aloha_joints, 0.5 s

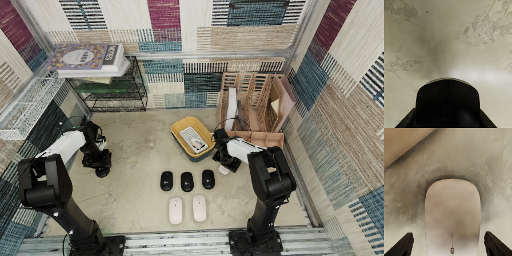R joints 17 103 62 -39 11 54, 336 -240 30, 20 -14 -97, -62 -78 -1, 77. L joints 8 102 75 -62 0 5, 319 350 82, -1 0 -100, 6 -100 0, 60. Camera -115 -65 875, 63 -1 -78, -3 -100 -1
[0.134, 1.784, 1.302, -1.088, 0.003, 0.080, 0.65, 0.297, 1.799, 1.074, -0.684, 0.194, 0.949, 0.83]

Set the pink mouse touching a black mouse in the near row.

[-0.091, 1.715, 1.198, -1.060, -0.001, -0.148, 0.21, 0.299, 1.832, 1.080, -0.690, 0.195, 0.960, 0.84]
